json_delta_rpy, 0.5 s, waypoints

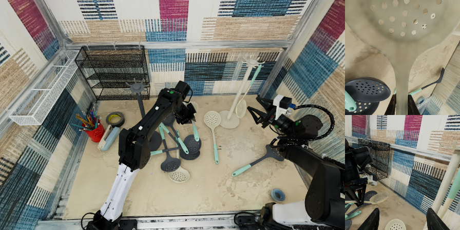R 392 -293 306, 73 67 13, 65 -74 17, 58. L 437 -54 145, 7 -56 -83, 24 -80 55, 14. Camera -47 57 795, 63 -1 -78, -3 -100 -1

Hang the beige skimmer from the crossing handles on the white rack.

{"right": {"position": {"x": -94.1, "y": 100.3, "z": -25.8}, "rotation": {"roll": -12.8, "pitch": -17.6, "yaw": 1.5}, "grip": 0.70}, "left": {"position": {"x": -43.2, "y": -62.2, "z": 62.5}, "rotation": {"roll": -28.0, "pitch": 31.4, "yaw": -0.5}, "grip": 0.00}}
